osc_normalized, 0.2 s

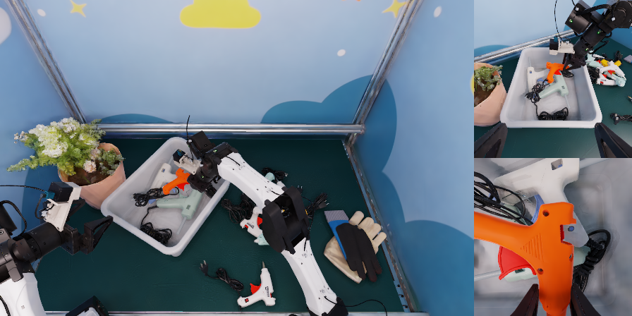R 418 76 124, 26 39 -88, 86 -51 2, 32. L 188 275 324, 79 -45 -42, -50 -87 0, 90. Camera -136 -52 895, 65 -1 -76, 0 -100 1

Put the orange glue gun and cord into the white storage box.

[-0.001, 0.005, -0.092, -0.001, 0.005, 0.003, 1.00, 0.000, 0.000, 0.000, 0.000, 0.000, 0.000, -1.00]
